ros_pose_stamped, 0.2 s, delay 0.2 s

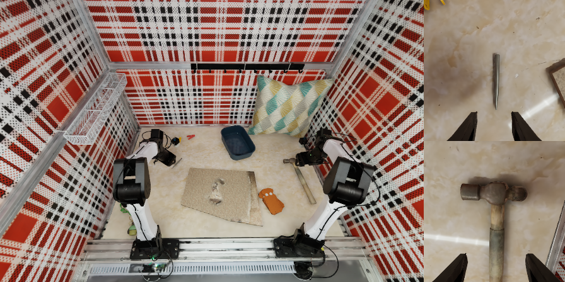R 385 -434 90, 22 3 -97, 12 -99 0, 61. L 421 290 71, 31 -20 -93, -57 -82 -1, 35. Camera -123 75 884, 64 -1 -76, -1 -100 1
right_pose: {position: {x: 0.3849, y: -0.4335, z: 0.0904}, orientation: {x: -0.992, y: -0.062, z: -0.112, w: 0.007}}
right_gripper: {position: 0.0609}
left_pose: {position: {x: 0.4210, y: 0.2898, z: 0.0709}, orientation: {x: 0.936, y: -0.297, z: 0.181, w: 0.052}}
left_gripper: {position: 0.0349}

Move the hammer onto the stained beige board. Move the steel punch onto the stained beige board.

right_pose: {position: {x: 0.3845, y: -0.4334, z: 0.0903}, orientation: {x: -0.992, y: -0.062, z: -0.111, w: 0.007}}
right_gripper: {position: 0.0598}
left_pose: {position: {x: 0.4201, y: 0.2869, z: 0.0699}, orientation: {x: 0.936, y: -0.299, z: 0.178, w: 0.059}}
left_gripper: {position: 0.0341}
